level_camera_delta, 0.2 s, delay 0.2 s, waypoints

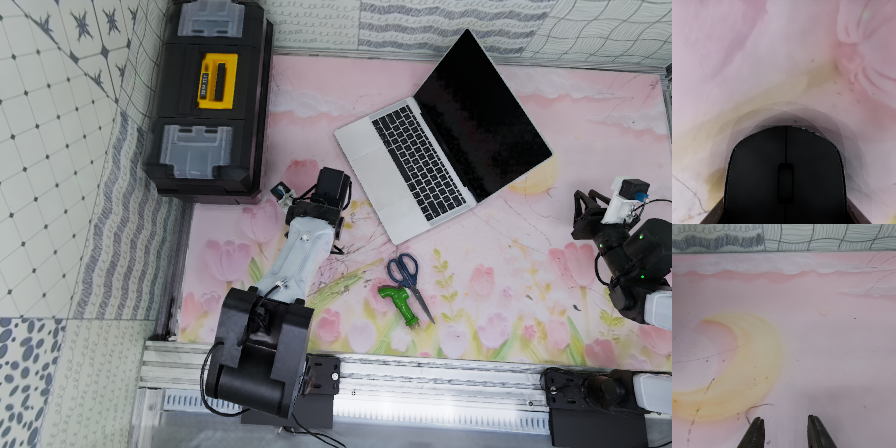R 519 767 245, -3 43 90, 100 4 2, 27. L -58 817 181, -18 97 17, 73 2 69, 57. Camera 836, 0 97 24, 100 0 0

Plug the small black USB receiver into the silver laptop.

R429429470540463466499 L521442489507504487489
